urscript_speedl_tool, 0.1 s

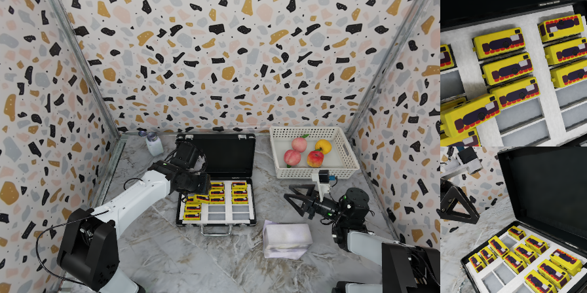R 230 686 422, -86 5 51, 49 40 78, 59. L -60 725 470, 34 86 39, 93 -26 -25, 49. Camera 873, 0 74 67, 100 0 0

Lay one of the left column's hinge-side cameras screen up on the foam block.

speedl(in_tool([0.000, 0.000, 0.000, 0.00, 0.00, 0.00]), a=5) # right
rq_move(94) # right
speedl(in_tool([0.007, -0.019, 0.009, 0.09, -0.60, 1.02]), a=5) # left
rq_move(127) # left
